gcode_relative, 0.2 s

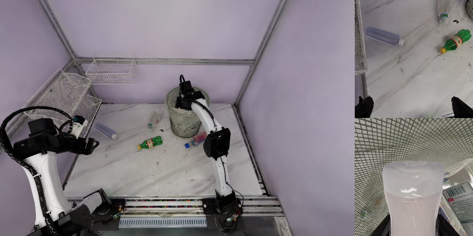R 538 -98 204, 57 19 -80, 0 -97 -23, 53. L 215 344 294, 57 -14 -81, -24 -97 0, 92. Camera -122 -56 880, 63 -2 -77, -1 -100 2

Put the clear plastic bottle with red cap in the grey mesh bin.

T1 G91 G1 X0.5 Y-0.3 Z-1.0 A-0.1 B0.2 C-0.1 S71.4
T2 G91 G1 X0.0 Y0.0 Z0.0 A0.0 B0.0 C0.0 S92.7
